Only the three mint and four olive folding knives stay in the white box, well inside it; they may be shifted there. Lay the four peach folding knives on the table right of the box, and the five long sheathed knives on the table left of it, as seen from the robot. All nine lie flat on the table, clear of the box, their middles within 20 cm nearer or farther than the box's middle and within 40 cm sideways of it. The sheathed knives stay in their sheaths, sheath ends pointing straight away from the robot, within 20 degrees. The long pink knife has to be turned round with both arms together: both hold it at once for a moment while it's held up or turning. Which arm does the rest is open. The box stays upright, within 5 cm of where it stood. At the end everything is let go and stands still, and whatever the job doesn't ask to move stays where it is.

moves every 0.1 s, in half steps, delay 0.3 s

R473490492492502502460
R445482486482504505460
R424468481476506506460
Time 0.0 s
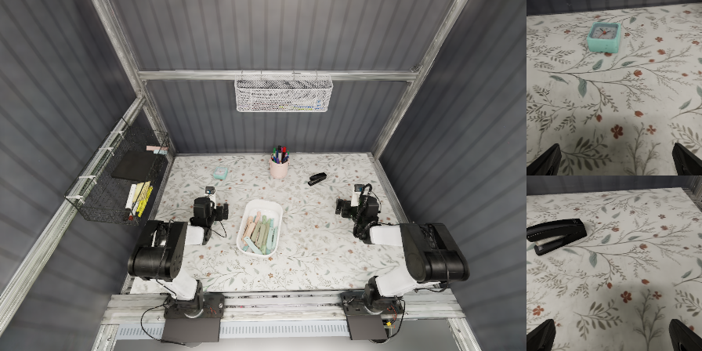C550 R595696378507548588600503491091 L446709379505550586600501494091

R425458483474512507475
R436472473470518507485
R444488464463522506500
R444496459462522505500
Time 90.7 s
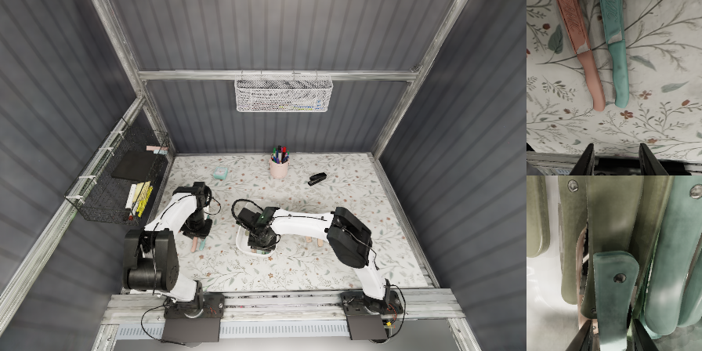C550 R498710335490599507598511484030 L435701331487599490599512488036

hold
hold
R500502500500500500470
R500502500500500500470
R500502500500500500477
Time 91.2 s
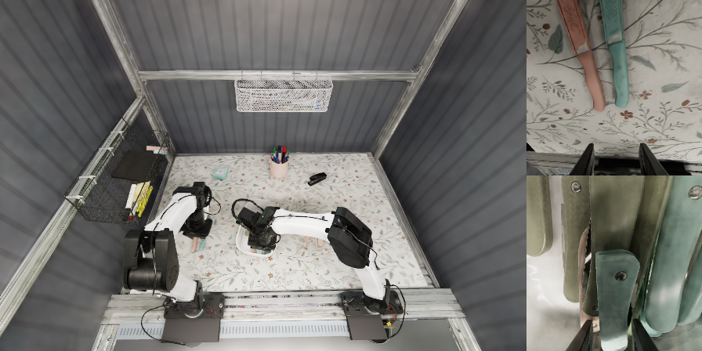C550 R498710335490599507598511484030 L435701331487599490599512488036

R500502500500500500477
R500502500500500500477
R496488502
R493474504
R490454510501502502490
R488442516500504504490
R475458534500510504490
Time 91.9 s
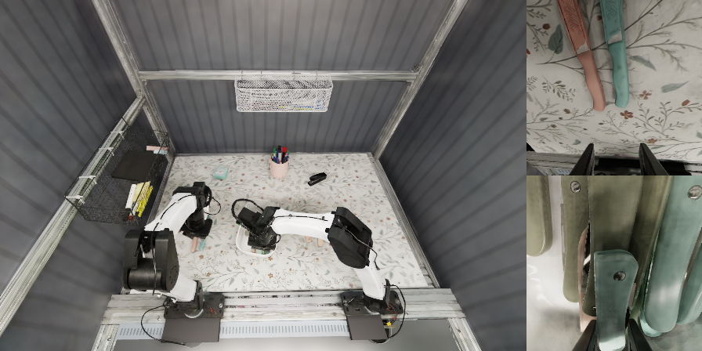C550 R498709335490599507598511484023 L435701331487599490599512488036

R462476552499514507490
R465496548498514505490
R467544554496516500490
R472576549493516495490
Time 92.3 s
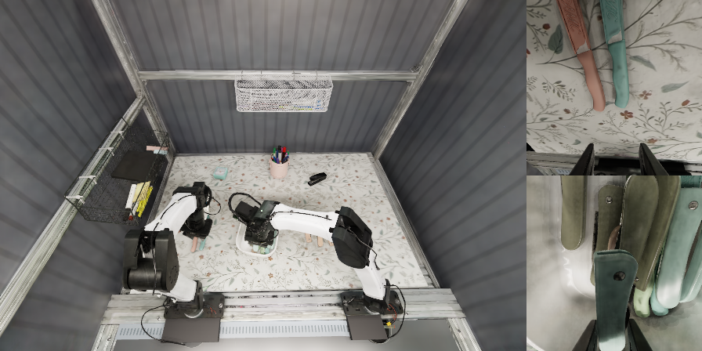C550 R494700337486599509597515483023 L435701331487599490599512488036

R474586536493514495490
R482582526495510496490
R490568515496506497490
R490560515
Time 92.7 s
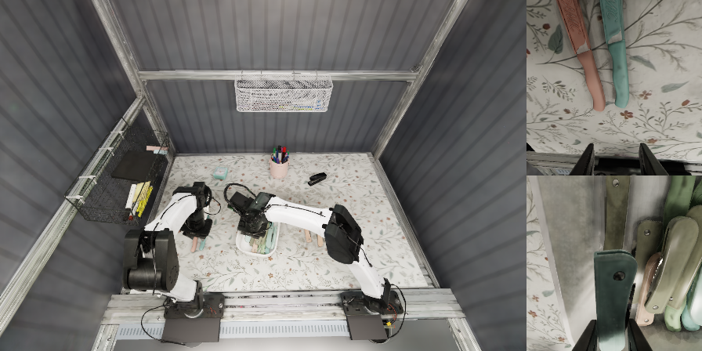C550 R487701345483598511596519478023 L435701331487599490599512488036

R493554513497504499514
R498550510
R504546507498504496500
R506544506497504495491
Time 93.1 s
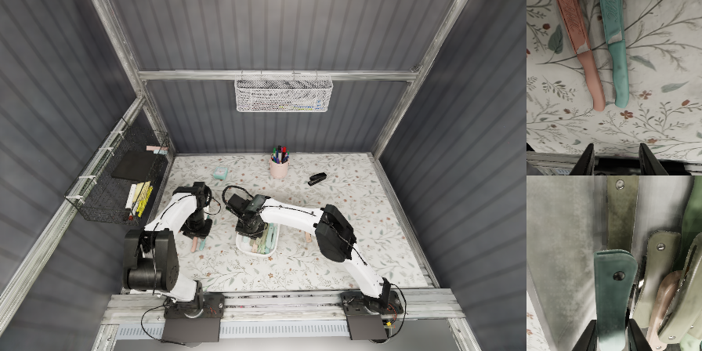C550 R485706346483598510595519476024 L435701331487599490599512488036

R509544504496504493491
R509542504496504493495
R509538504496504493500
R506526503498504496500
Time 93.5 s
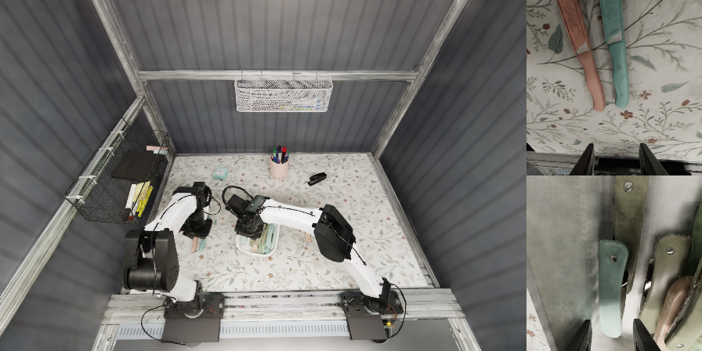C550 R484707347481598511595521476030 L435701331487599490599512488036

R504512503
R509486500
R514466497
R525424491
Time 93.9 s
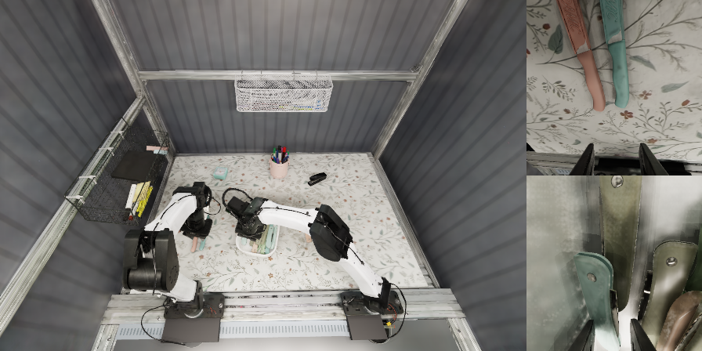C550 R485712347483598510595519475027 L435701331487599490599512488036

R531382486
R536376474505500488500
R530382471511500483500
R529406469514500479500
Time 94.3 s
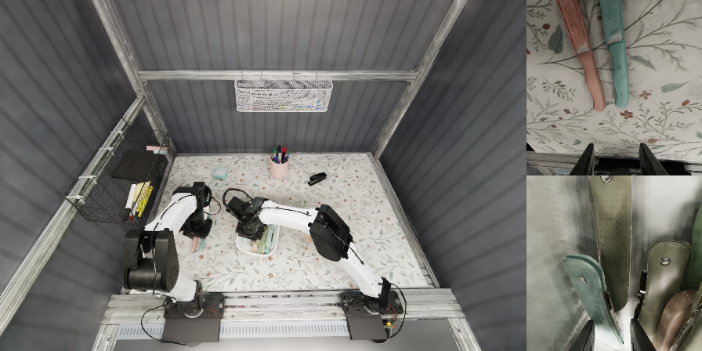C550 R487711346486599508595516474027 L435701331487599490599512488036

R532436462512500476500
R534452462510500476500
R529454473510500481500
R523456483512500484500
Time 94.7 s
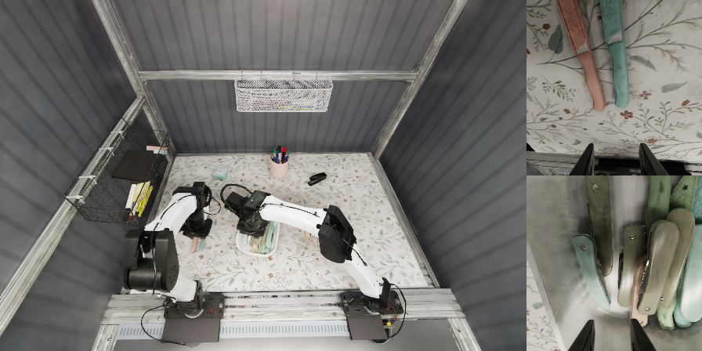C550 R490699344494599511596509473027 L435701331487599490599512488036

R519458485511500487500
R517462484510500488500
R516464483509498486500
R512466484508498489500
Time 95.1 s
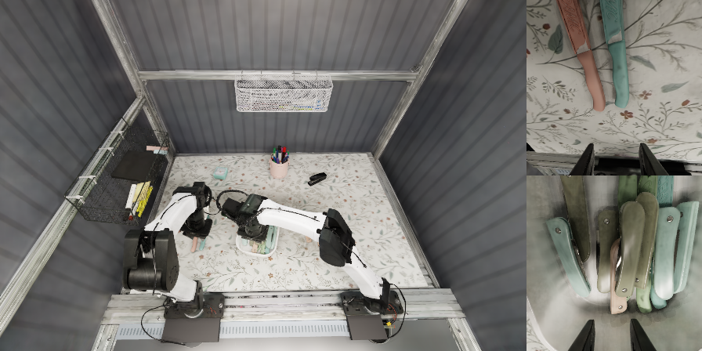C550 R493697339504599513596500473027 L435701331487599490599512488036

R509472491507498492500
R510484493505498493500
R507486496504498495500
R504486495504498495500
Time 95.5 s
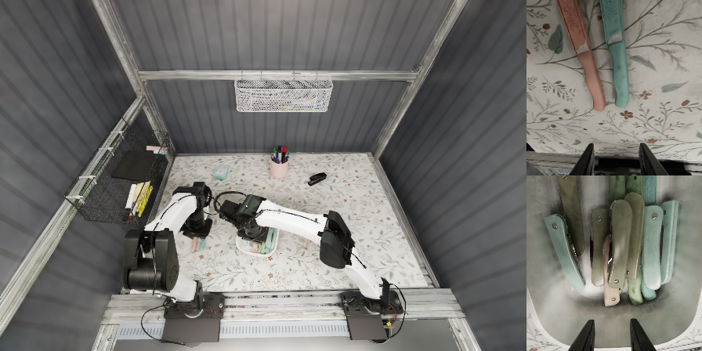C550 R494694337508599515596497473027 L435701331487599490599512488036

R504486495504498495500
R503486496
R501492497
hold
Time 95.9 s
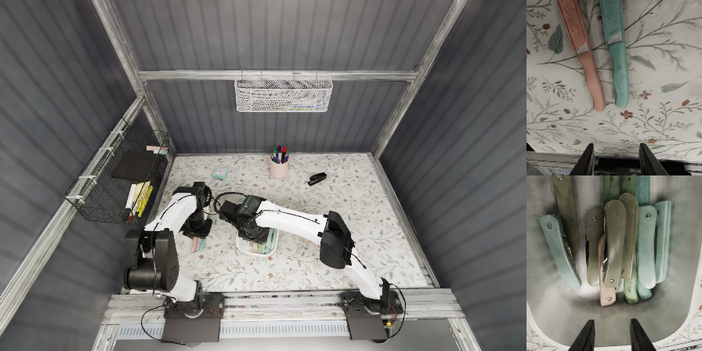C550 R495693337510598516596495472027 L435701331487599490599512488036

hold
hold
hold
hold
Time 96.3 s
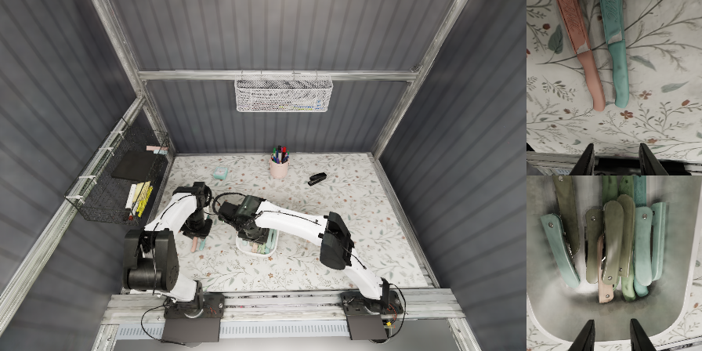C550 R495692337511598517596494473027 L435701331487599490599512488036

R501528506501504502500
R503550510501508502500
R506558511500510500500
R502550512501508502500
R497544515501504506500
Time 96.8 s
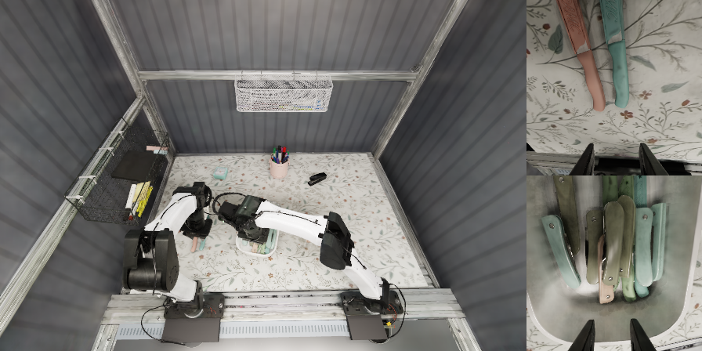C550 R496693337511598517596494473027 L435701331487599491599512488036

R500536513
R503534514
R500528513
R502530512
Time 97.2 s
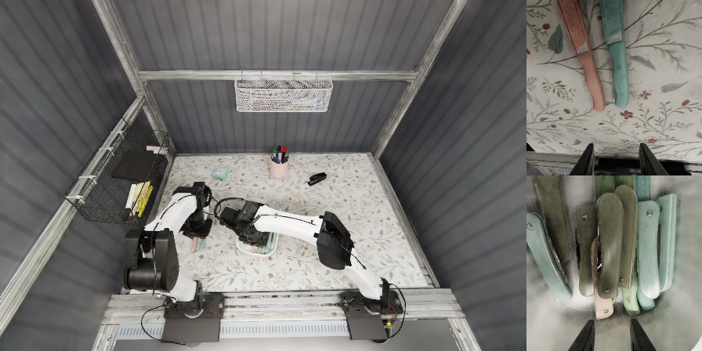C550 R496700337512598517595493471027 L435701331487599491599512488036

R505530509
R505524509
R505524509
R503526510
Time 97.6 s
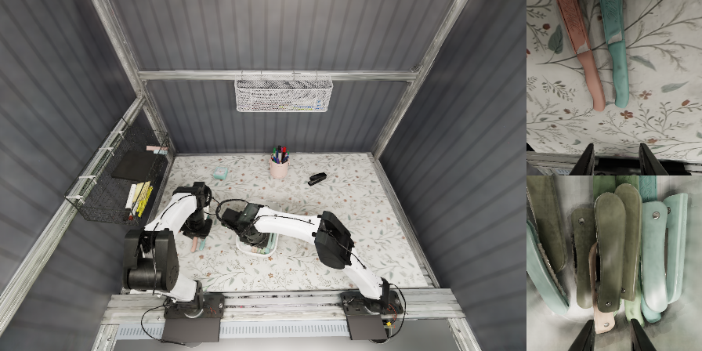C550 R496704338511598517595494470027 L435701331487599491599512488036

R505530509
R506530508
R508524507
R507516505
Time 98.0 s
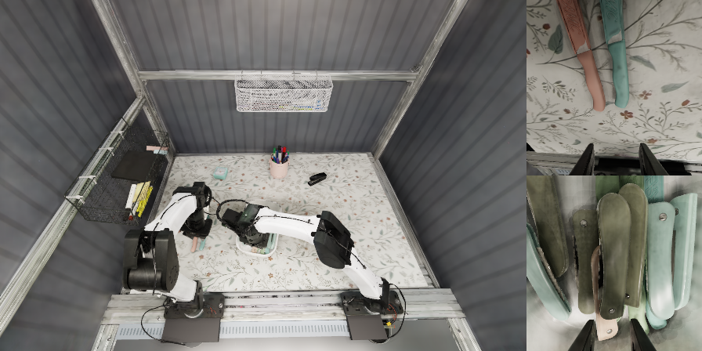C550 R496706338510598518595496469027 L435701331487599491599512488036

R507512505
R507512505
R507512505
R506512503
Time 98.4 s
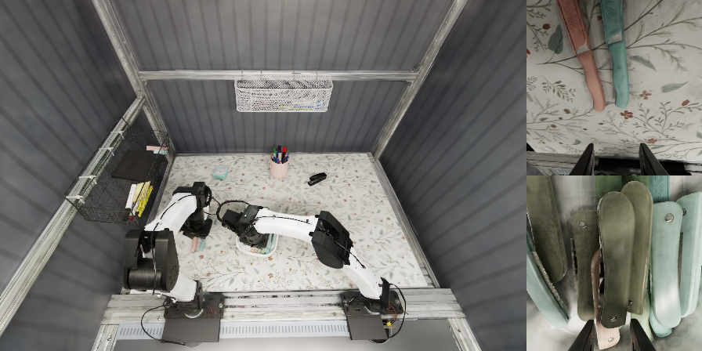C550 R495707339510598518595496469027 L435701331487599491599512488036

R505508502
R502506499
hold
hold
hold
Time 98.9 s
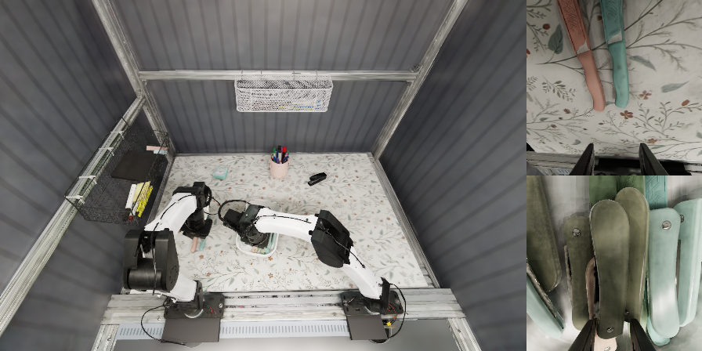C550 R497709340511598518595495469027 L435701331487599491599512488036

hold
R500500496500500500472
R501500497500500500472
R501500497500500500479
